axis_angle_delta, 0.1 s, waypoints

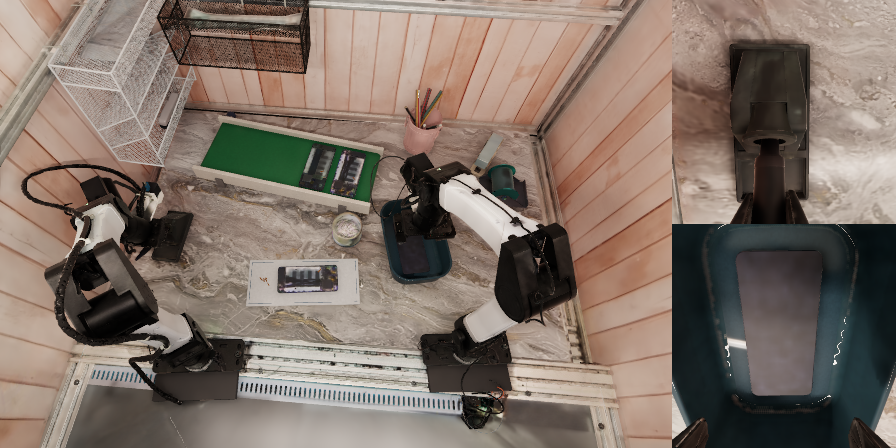R 246 -213 98, -1 0 -100, 7 -100 0, 86. L 278 427 76, 30 -6 -95, -16 -99 1, 19. Camera -151 0 942, 46 -2 -89, -3 -100 0

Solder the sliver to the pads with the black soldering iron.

right position: 0.0 0.0 0.0; rotation: -0.41 0.86 0.31 0.2; gripper: 8.7
left position: -4.0 0.1 3.0; rotation: 0.09 0.99 -0.11 2.7; gripper: 0.0
